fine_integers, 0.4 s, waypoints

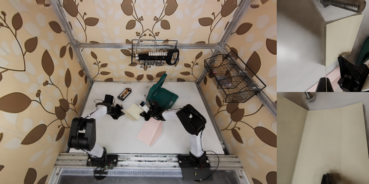R 343 44 15, 26 72 -64, 81 -53 -27, 0. L 317 186 80, 25 -55 -80, 64 -53 56, 1. Camera -125 61 893, 63 1 -77, 1 -100 0
34302,4387,1515,-21796,-10121,-7939,0,31741,18648,8042,22968,9621,179,93

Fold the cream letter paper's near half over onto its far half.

29100,7800,3593,-22583,-8697,-8652,0,28789,22354,7734,23675,7914,-456,0
